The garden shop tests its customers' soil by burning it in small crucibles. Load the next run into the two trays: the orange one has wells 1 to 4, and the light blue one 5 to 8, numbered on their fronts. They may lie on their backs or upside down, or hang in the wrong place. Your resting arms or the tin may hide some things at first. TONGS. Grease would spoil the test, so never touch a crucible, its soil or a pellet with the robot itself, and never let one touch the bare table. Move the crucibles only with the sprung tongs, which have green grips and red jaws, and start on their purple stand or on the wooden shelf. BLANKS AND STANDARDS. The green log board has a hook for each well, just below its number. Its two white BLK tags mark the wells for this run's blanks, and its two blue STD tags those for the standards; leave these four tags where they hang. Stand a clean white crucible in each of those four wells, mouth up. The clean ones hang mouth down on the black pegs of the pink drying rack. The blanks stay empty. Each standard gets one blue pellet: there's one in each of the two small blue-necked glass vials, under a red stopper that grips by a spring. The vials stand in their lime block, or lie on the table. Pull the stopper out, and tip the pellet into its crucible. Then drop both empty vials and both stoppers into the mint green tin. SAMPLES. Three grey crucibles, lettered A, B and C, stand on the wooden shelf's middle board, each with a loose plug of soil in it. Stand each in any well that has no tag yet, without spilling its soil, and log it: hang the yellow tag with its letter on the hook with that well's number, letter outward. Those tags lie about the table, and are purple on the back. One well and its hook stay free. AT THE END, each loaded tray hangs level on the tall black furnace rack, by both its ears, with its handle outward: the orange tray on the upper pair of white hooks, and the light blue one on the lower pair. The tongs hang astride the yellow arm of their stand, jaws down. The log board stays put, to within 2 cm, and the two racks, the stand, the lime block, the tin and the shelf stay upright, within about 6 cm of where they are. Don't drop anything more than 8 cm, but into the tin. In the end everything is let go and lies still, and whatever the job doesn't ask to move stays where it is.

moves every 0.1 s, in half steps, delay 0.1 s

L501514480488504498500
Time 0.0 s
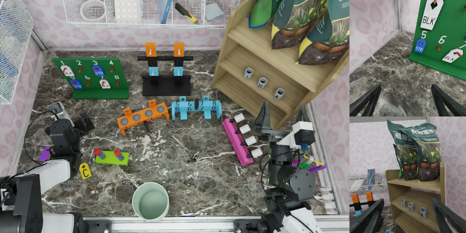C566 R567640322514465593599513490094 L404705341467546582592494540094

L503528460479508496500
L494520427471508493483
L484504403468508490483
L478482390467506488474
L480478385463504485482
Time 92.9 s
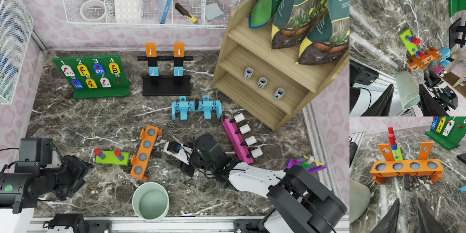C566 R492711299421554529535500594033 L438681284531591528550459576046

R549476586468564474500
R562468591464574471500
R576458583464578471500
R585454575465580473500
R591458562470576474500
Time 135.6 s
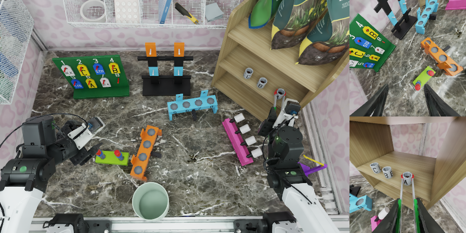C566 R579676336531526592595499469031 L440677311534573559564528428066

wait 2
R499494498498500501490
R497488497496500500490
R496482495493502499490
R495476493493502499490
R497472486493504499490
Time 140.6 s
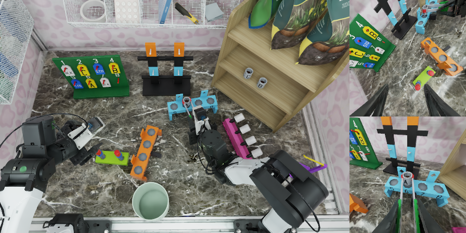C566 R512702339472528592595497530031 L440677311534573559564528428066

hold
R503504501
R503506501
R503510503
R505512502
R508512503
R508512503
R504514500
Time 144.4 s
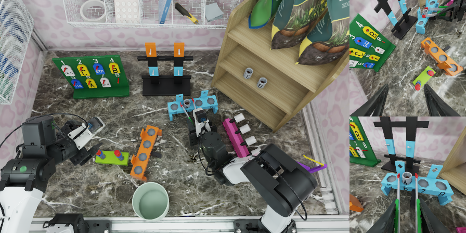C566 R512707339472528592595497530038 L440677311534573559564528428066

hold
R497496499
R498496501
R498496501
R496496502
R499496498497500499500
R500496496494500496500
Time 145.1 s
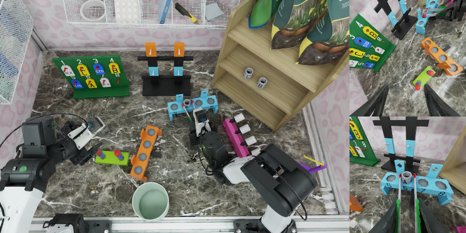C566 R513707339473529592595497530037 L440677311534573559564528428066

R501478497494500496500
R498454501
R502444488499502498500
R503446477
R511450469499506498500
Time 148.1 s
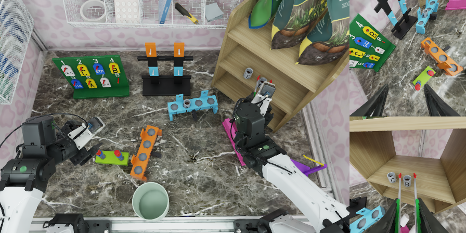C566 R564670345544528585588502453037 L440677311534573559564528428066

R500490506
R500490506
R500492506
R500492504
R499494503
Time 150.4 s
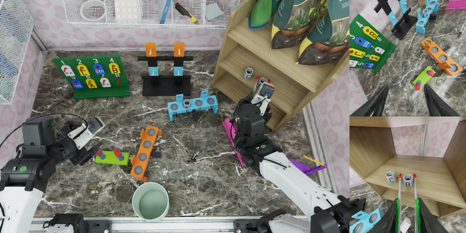C566 R564674348543526586589504454037 L440677311534573559564528428066

R501520493
R503522492
R503522492
R501520493
R500512496
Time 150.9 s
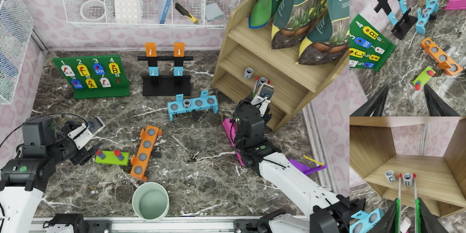C566 R564675348543526586589504454037 L440677311534573559564528428066

R501506497
hold
hold
hold
hold
R500498500500500500464
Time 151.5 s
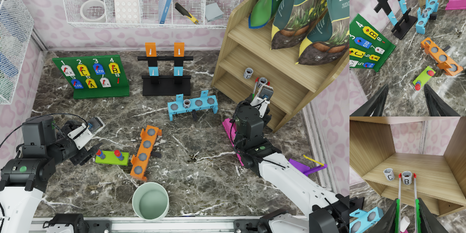C566 R565677347543526586589503454037 L440677311534573559564528428066

R500498500500500500464
R500498500500500500471
R500498500500500500471
R500498500500500500471
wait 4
R499492498
R499484498499498498490
R498472494
R496460491
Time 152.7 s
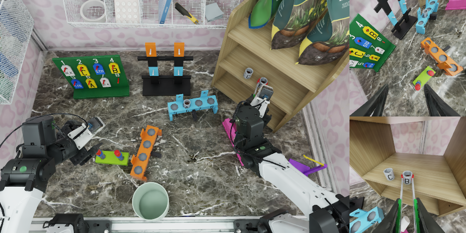C566 R565677347543527586589503454031 L440677311534573559564528428066

R497466467499506498490
R498476447499512498490
R488484425499512498490
R483488412499510498490
R474496426498502501490
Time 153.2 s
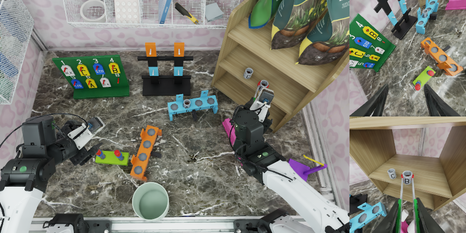C566 R563672342544526586589502454031 L440677311534573559564528428066

R467498447499494503490
R444510484498478505490
R418520510496460506490
R388532527494442507490
R362538533492428508490
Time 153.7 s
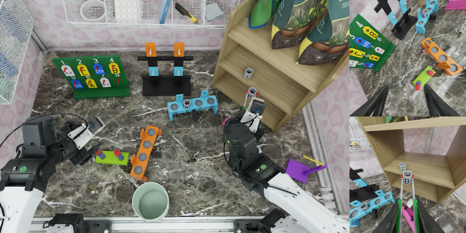C566 R553671333534528590593504463031 L440677311534573559564528428066

R344542526493418505490
R336538516498412505490
R333532500502408506490
R335526488506406504490
R340518473511406506490
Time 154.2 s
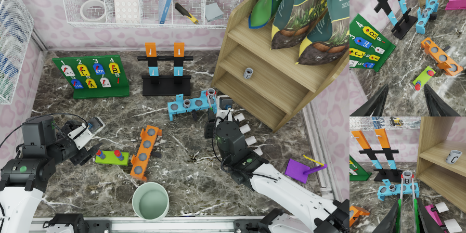C566 R525683336487536592599504512031 L440677311534573559564528428066

R343510461514406507490
R354508446516406508490
R360506434519406509490
R380504429520412511490
R395504424520418511490
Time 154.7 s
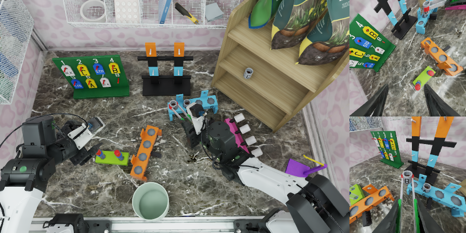C566 R501690328441534573579505561031 L440677311534573559564528428066

R417498430520432511490
R432494435520442511490
R449500450517456510490
R462508461515468509490
R476526473509480507490
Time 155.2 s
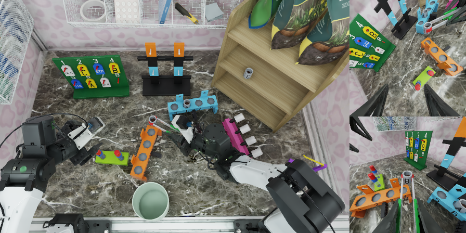C566 R490693318419527552555503583031 L440677311534573559564528428066

R484540483506488504490
R491542489503494501490
R496538491500496500490
R495516493
R495504493
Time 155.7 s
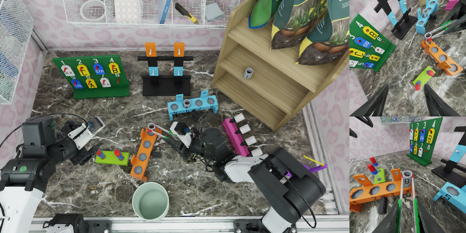C566 R489702316417528548550503586031 L440677311534573559564528428066

R493496494503496503490
R495498493
R495500493
R495500493
R495502493
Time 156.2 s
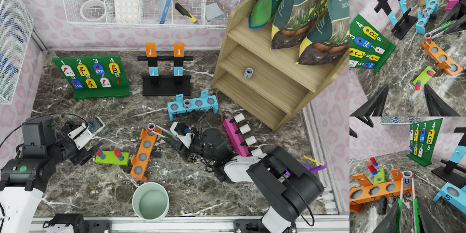C566 R489702316416527548550502587031 L440677311534573559564528428066

R497502493
R498502494
R498500496
hold
hold
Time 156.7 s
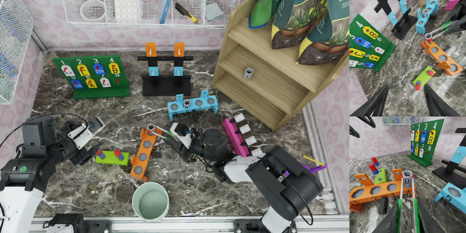C566 R489702315416526547549502587031 L440677311534573559564528428066

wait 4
R499504498
R497506499
R499512498
R499516498
R500514500
R501512502
R500510504
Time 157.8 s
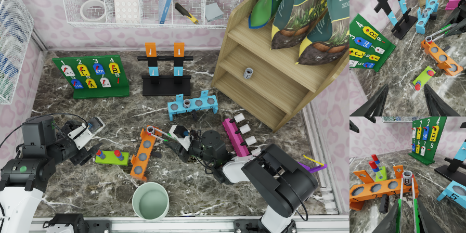C566 R488705314415527546548503588031 L440677311534573559564528428066

R502512504
R501512502
R501514502
R503512501
R503512501
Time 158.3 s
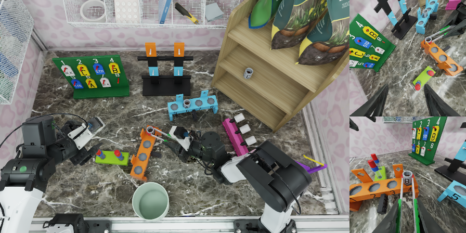C566 R488706315415525546548502588031 L440677311534573559564528428066

R504510500
R503510501
R503510501
R503510501
R503510501
R503510501
R502506499
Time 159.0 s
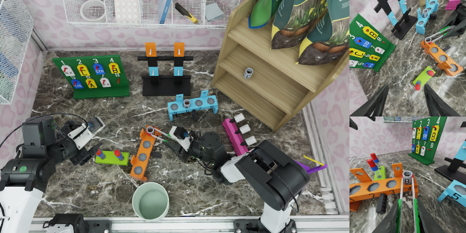C566 R488707315415525546548502588031 L440677311534573559564528428066

hold
hold
hold
hold
R500498500500500500514
R500498500500500500505
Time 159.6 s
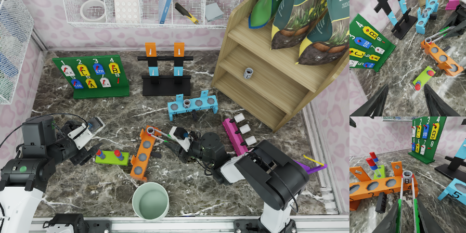C566 R488708314415526546548502587031 L440677311534573559564528428066

hold
R501496502501500502495
R501496502
R501496502
R501496502
R501496502
R501494502
R502494499497500499500
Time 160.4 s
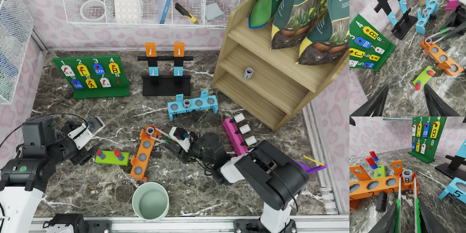C566 R488708314415527546548502588037 L440677311534573559564528428066

R503494497493500494500
R503480497493500494500
R501460497494498496500
R514448497
R528448495
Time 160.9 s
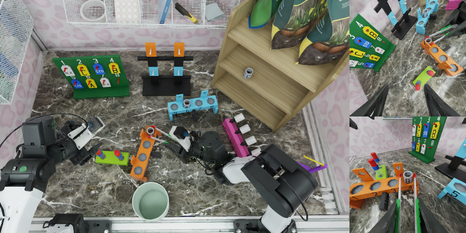C566 R489705313416529546548503587037 L440677311534573559564528428066

R534452499495502498500
R540460503494506496500
R543476526491524495500
R546486548489538494500
R565490573485560491500
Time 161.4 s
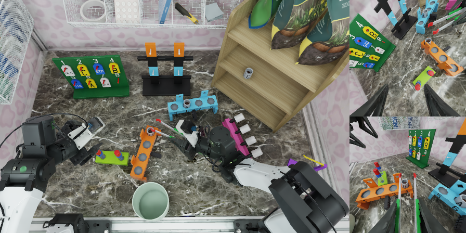C566 R493694315417527549551503586037 L440677311534573559564528428066

R582482589483574490500
R604460595488588492500
R621444595491594493500
R639442581493598494500
R651442567493600494500
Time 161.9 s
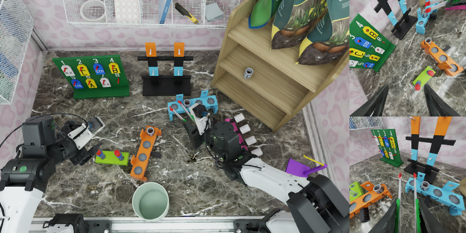C566 R508690331448535578584505554037 L440677311534573559564528428066

R660438546498600494500
R666432529500598496500
R662426511506594498500
R658420500507588497500
R636424489510576498500
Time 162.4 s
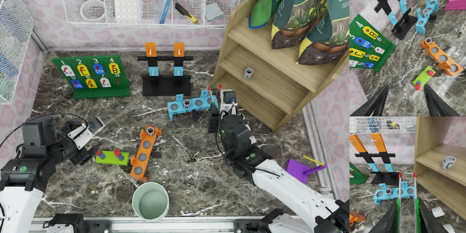C566 R531679340493535593600503506037 L440677311534573559564528428066

R617428484510564498500
R588442494511546500500
R565452506509534501500
R540460533510516502500
R517462558512502504500
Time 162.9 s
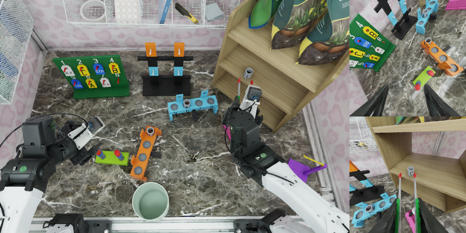C566 R550668341526529592596504471037 L440677311534573559564528428066

R514476570510498502500
R508482572507496501500
R507492553504498498500
R508498536500500496500
R504494520
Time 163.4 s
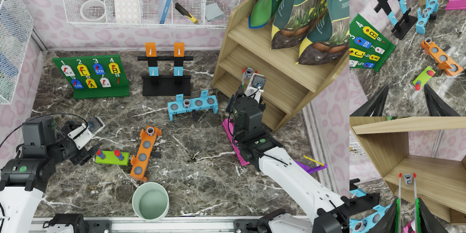C566 R554670352529529591595505468037 L440677311534573559564528428066

R503486514
R502480510
R502476510
R502478510
R502478510
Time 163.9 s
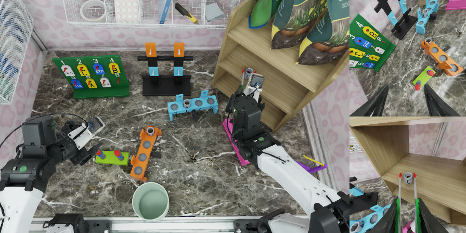C566 R554672353529530591595503469037 L440677311534573559564528428066

R504480509
R502488506
R501496502
hold
hold
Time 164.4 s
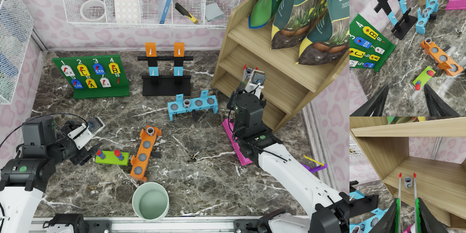C566 R555669354529528591595504469037 L440677311534573559564528428066

hold
R501506502
R502508504
R503514507
R506516508500502500500
R505518507
R505518502
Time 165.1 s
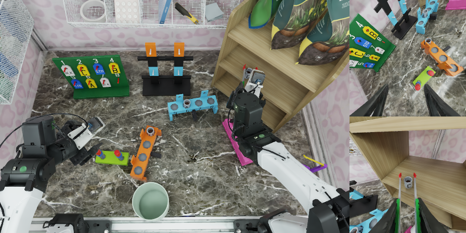C566 R555670355529528591595503468037 L440677311534573559564528428066

R504526498
R505538496
R504542494
R503540497
R503524497
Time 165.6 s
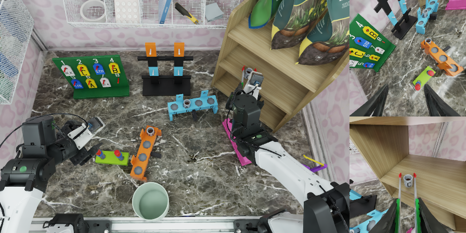C566 R555674356530528591595504468037 L440677311534573559564528428066

R504516494
R506516493
R505518491
R505518491
R505520491
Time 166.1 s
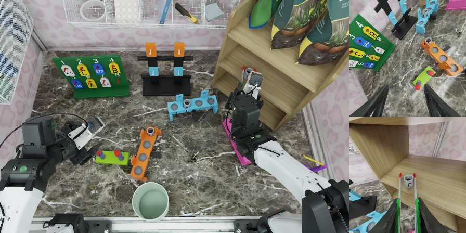C566 R555674357530527592595505468037 L440677311534573559564528428066

R503516492
R503508497
hold
hold
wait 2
R500500500500500500464
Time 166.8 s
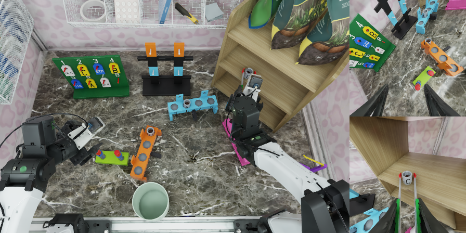C566 R556676356530528591595503468037 L440677311534573559564528428066

R500500500500500500464
R500500500500500500471
R500500500498500501471
R500500500500500500471
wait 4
R497492499
R497484497
R493470494
R490458491499498498490
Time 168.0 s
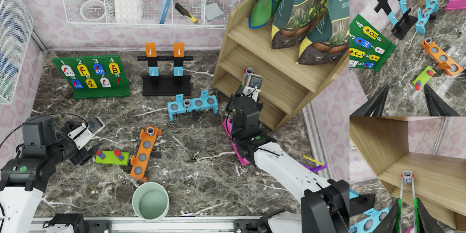C566 R556676356530528591595503468031 L440677311534573559564528428066

R497464467497504497490
R502474447499510498490
R496478422499510498490
R492488406499508498490
R482492419497500499490
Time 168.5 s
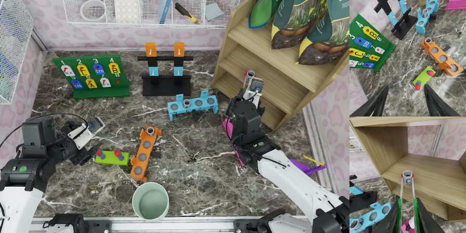C566 R554672348530529591595502468031 L440677311534573559564528428066

R474492437500494500490
R445500471502476504490
R414512492500460504490
R383522499498442505490
R356526497500428504490
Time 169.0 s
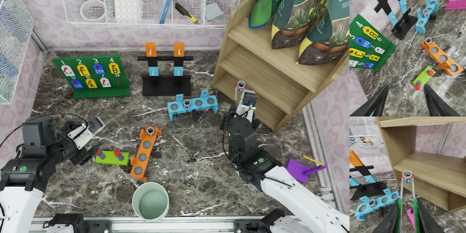C566 R544672339518529594598503480031 L440677311534573559564528428066

R341536481499416503490
R333538467500410500490
R335530451503408501490
R336524438506408504490
R344520422509408505490
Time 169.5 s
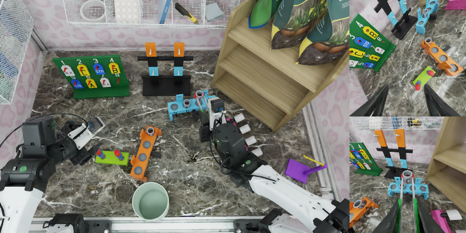C566 R517682332472534590596504528031 L440677311534573559564528428066

R352518408511408506490
R363514394514408507490
R375508385515408509490
R394504384515414511490
R409502384515420511490
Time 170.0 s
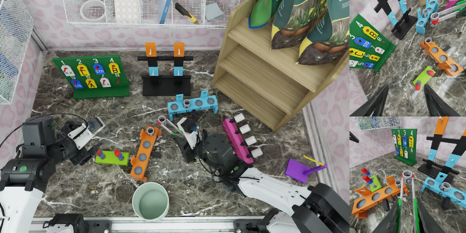C566 R494690313430533563568505573031 L440677311534573559564528428066

R429500395514432512490
R442498407514442512490
R458500431512456512490
R467504447511466511490
R479520465508480508490
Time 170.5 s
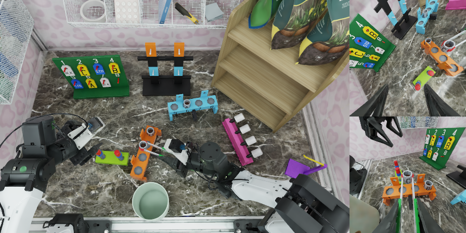C566 R485694297411528536538504592031 L440677311534573559564528428066

R485532478507488506490
R492538486503494501490
R497536493500496500490
R495514493
R493500494503496503490
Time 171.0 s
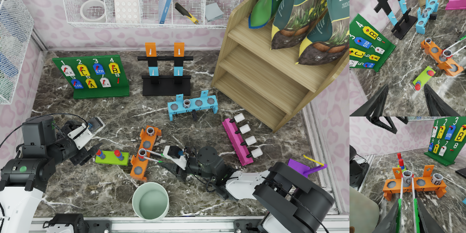C566 R484703294410529532535504594031 L440677311534573559564528428066

R495494493503496503490
R495494493503496503490
R495494493
R495496493
R495498493
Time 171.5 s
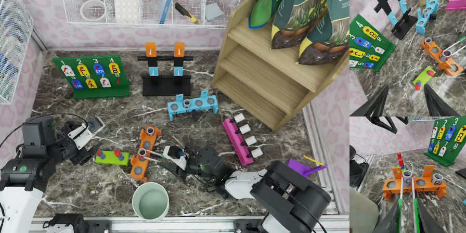C566 R484702294410528532534503594031 L440677311534573559564528428066

R497500493
R497502493
R498504494
R498504496
hold
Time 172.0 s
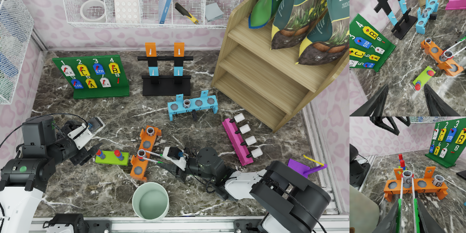C566 R484702294409527531533503594031 L440677311534573559564528428066

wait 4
R499502498
R499508498
R498512496501500502490
R500514500
R500510500
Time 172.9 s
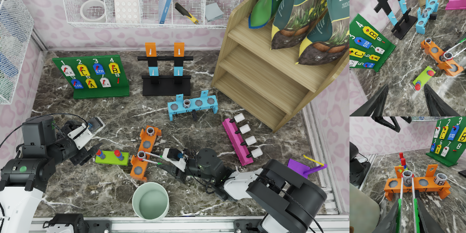C566 R484704293409528530532503595031 L440677311534573559564528428066

R499506503
R500506504
R499510503
R501512502
R502510499
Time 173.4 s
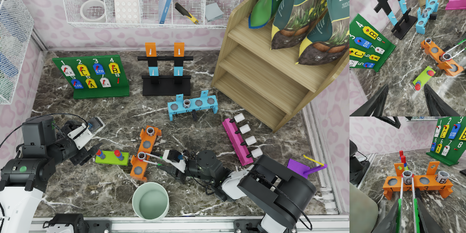C566 R484706293408526530532502595031 L440677311534573559564528428066

R502508499
R502506499
R501504502
R501504502
R501504502
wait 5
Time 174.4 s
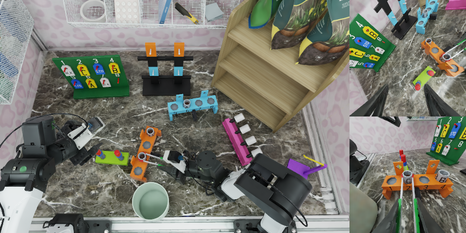C566 R484707293408526531532502595031 L440677311534573559564528428066

hold
R501500502497500499514
R501500502497500499505
hold
R499498503500500500495
R499494503
R499494503
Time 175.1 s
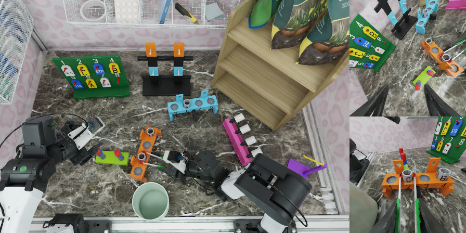C566 R484708292409528530532503595037 L440677311534573559564528428066

R499494503
R499492503
R498492501
R499492498497500499500
R501494497495500493500
R501478497496500495500
R498468496
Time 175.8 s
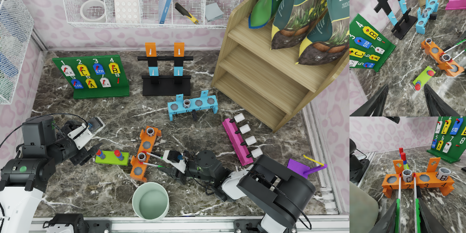C566 R484707292409529530532504595037 L440677311534573559564528428066

R512466493497498497500
R525470492495498493500
R536468492497500493500
R540470492500500494500
R539488510505508487500
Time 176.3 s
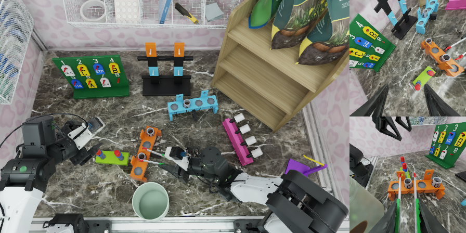C566 R486696292409527530533503595037 L440677311534573559564528428066

R537508526513514479500
R544522543523520467500
R550516559533526458500
R568504571541530448500
R581496575548530439500
